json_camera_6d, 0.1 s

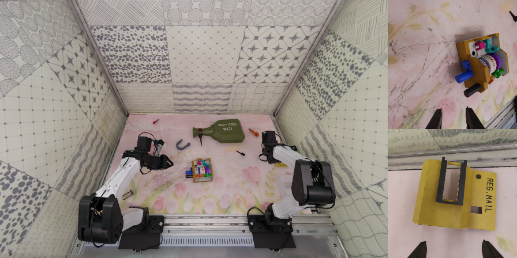R 474 154 916, 58 25 78, 12 92 -38, 56. L -128 186 821, 60 29 75, 80 -23 -55, 26. Camera 882, 0 -63 -77
{"right": {"position": [0.474, 0.154, 0.916], "rotation": [0.805, -0.313, -0.504, 0.119, 0.917, -0.380], "gripper": 0.056}, "left": {"position": [-0.128, 0.186, 0.821], "rotation": [-0.011, -0.930, 0.367, 0.800, -0.228, -0.555], "gripper": 0.026}}

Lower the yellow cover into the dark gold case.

{"right": {"position": [0.493, 0.146, 0.916], "rotation": [0.743, -0.259, -0.617, 0.044, 0.939, -0.341], "gripper": 0.056}, "left": {"position": [-0.128, 0.186, 0.821], "rotation": [-0.012, -0.930, 0.367, 0.800, -0.229, -0.554], "gripper": 0.025}}
